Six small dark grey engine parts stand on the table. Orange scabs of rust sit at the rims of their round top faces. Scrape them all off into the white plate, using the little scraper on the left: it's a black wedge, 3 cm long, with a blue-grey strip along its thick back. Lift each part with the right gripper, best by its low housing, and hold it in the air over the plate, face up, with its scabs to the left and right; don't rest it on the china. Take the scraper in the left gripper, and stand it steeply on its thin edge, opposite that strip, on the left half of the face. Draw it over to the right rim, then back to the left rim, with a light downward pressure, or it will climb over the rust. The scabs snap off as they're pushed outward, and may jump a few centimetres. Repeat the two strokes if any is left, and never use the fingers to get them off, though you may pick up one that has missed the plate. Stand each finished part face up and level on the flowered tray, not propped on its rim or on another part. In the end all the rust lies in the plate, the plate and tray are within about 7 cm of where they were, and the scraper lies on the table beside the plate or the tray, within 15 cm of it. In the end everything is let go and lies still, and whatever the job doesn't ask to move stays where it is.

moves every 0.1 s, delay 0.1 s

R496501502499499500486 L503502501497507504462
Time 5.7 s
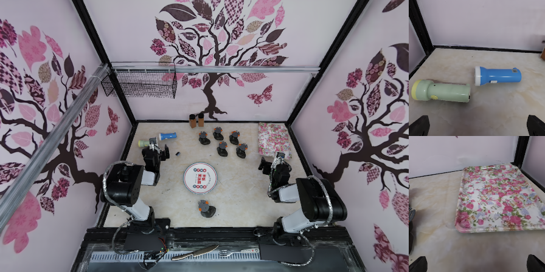C551 R601705370517533593598506480094 L437699389486529595599504514094

R492501503498497500486 L506503502495513508462
R488501505497496500492 L509504504493519511480
R486500507497495499500 L511501505493522513500
R485496510498495499500 L514497508493525513500
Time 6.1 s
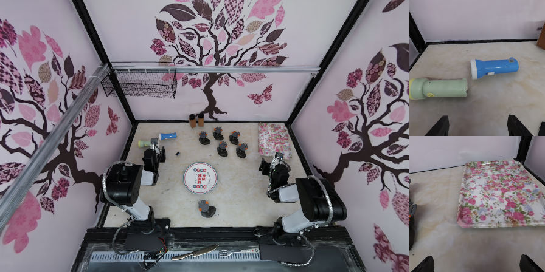C551 R599707370516536592598505481081 L438702389493535593599510503056

R486495510499496499500 L516494508494526514500
R486495510499496499500 L516496507493527514500
R486495509499495499500 L516499504492527514500
R486496509498495499500 L515500503492527514500
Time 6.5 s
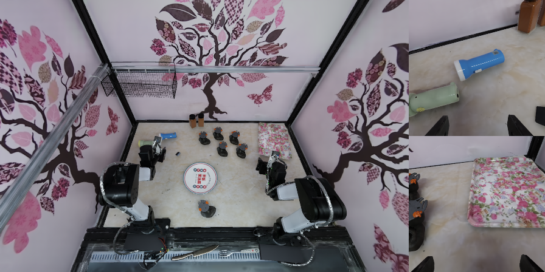C551 R595708371512538592599505485081 L440703391507541591597520483056

R486496509498495499500 L515500502492527514500
R485496510498495498500 L515501502492527514500
R485496510498495498500 L515503501491527514500
R485496509498495498500 L515507500490527513500
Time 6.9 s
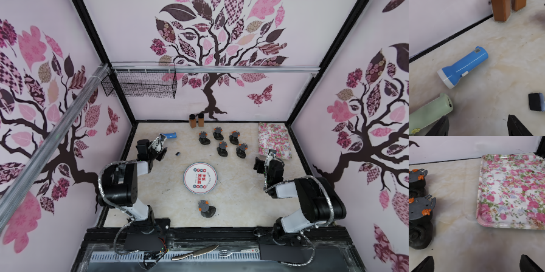C551 R592708373508541591599504489081 L443703393522550584586530460056

R486497509498495498500 L514511498489527513500
R486498508497495498500 L513513496488526513500
R486499509497495499500 L513512495488526513500
R485499509497495499500 L512511495488526512500
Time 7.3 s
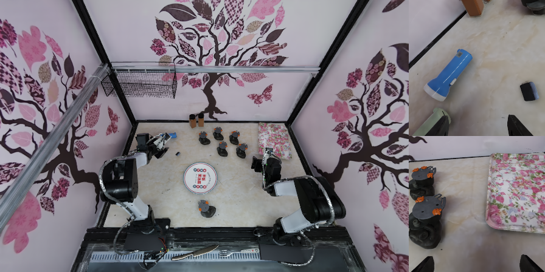C551 R587708375504543590600503494081 L447703395533562571567538436056

R485500509497495499500 L512511494488527512500
R484501508496494498500 L513511493488527512500
R485502508496494498500 L514511491488527512500
R485502508496494498500 L513511490487526512500
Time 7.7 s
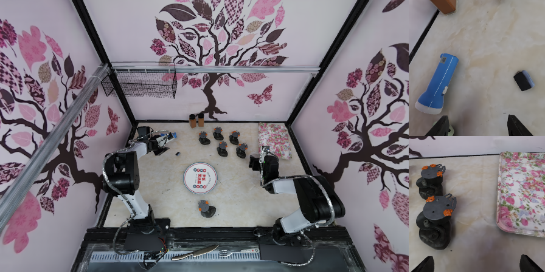C551 R583708377500546589600503498081 L448705397538572557545539420056

R485503508496495498500 L515511490487526511500
R484503508496495498500 L514511490487526512500
R484502508496495498500 L512511489486526512500
R485502508497495498500 L510511488486525513500
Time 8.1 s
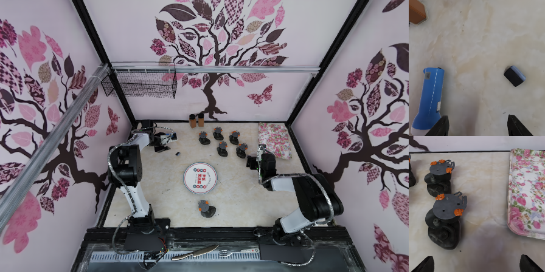C551 R579708378497549587600502503081 L452707398541581541520536409056

R485501508497494498500 L509511487486525513500
R485502508496494498500 L508511485486525513500
R484501508496494498500 L507511485485525514500
R484501508496494499500 L506510486485524514500
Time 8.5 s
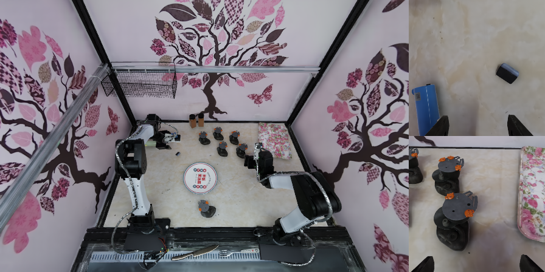C551 R575709380493552585600501507081 L455708399537589525494529405056

R484502507496494499500 L506510485485524514500
R485503507496495498500 L505509483484523513500
R486503506497495498500 L504509482485521512500
R487502506497496498500 L502508482486518510500
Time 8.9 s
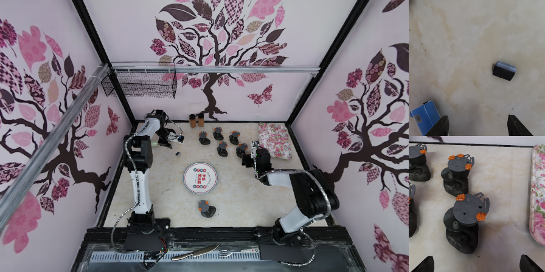C551 R572709382490555583599501511081 L457710401528595512469520407056

R489501506498496499500 L501507481486517510500
R488500507498496499500 L501506483486516510500
R488500507498496499500 L502506484486516510500
R490500505498496499500 L501505483488512507500
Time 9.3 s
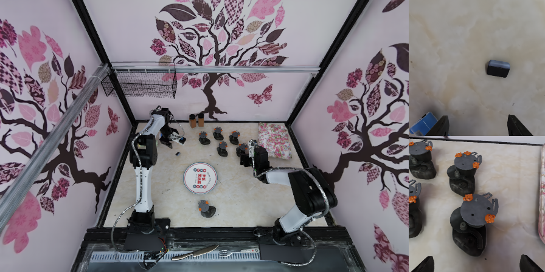C551 R569710383488557581599501514081 L458711402520598502453511412056

R493500504499497499500 L499504480489508505500
R496500503 L497503480490504503500
R496499503 L497502484492502502500
R497499504 L498502486493502501500
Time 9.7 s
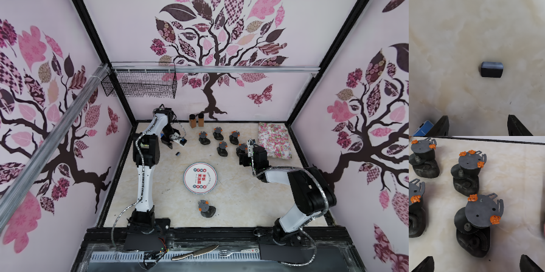C551 R568710383486558581599502516081 L459712401515599497447505415056

R497499504 L499502487493501500500
R497499504 L500502489494501500500
R497499502 L500502492495501500500
R498499501 L500501495497500500500
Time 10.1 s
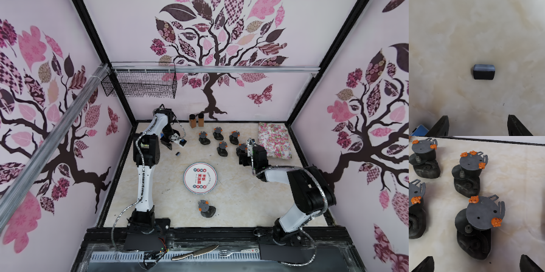C551 R567710384486558580599501517081 L458712398514599493446501416056

L500500497
hold
hold
hold
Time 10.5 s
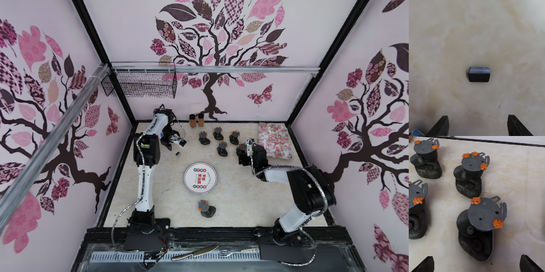C551 R567710384486558580599501517081 L458712397514599490446499416056

hold
R498510507 L505507497504500506500
R496520513 L509514493509501512500
R495526518500501500500 L513518491513501518500
R495521519 L515509501519501519500
R495506516505501501500 L509496515521499514500
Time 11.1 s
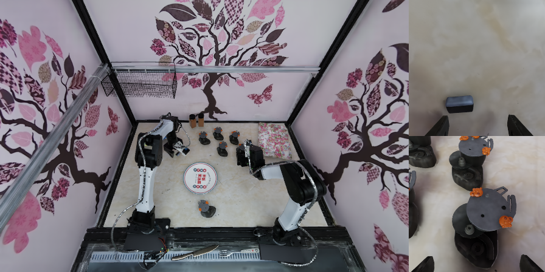C551 R566719386486562577598500517081 L462721389502599488442491419056

R496499515506501502500 L503496518521498512500
R497498513506501502500 L499498516518497511500
R498501513505502501500 L499499511516497510500
R499502510504502501500 L502497511514498509500
